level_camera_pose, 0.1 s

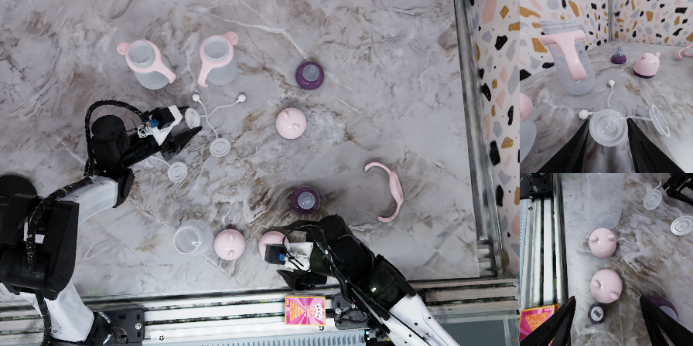R 63 856 -70, -64 76 9, 12 -1 99, 84. L -141 900 209, 80 29 52, 54 1 -84, 47. Camera 943, 1 99 10, 100 -1 0
R516714233436576509512499599084 L465725302580529552554501416047

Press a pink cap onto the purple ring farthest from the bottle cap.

R514716234435575510512498599084 L464723303580530551554501416043
